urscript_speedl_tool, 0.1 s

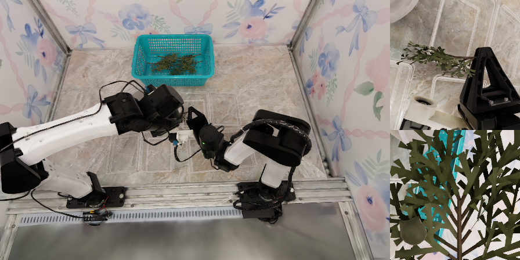R -10 704 447, -36 9 93, -24 -97 0, 7. L -67 639 367, 31 83 46, 84 -46 27, 12. Camera 838, 0 89 46, 100 0 0

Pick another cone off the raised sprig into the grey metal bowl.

speedl(in_tool([0.011, 0.020, 0.002, -0.07, 0.06, 0.02]), a=5) # right
rq_move(255) # right
speedl(in_tool([0.083, -0.017, 0.038, 0.05, -0.02, 0.12]), a=5) # left
rq_move(255) # left
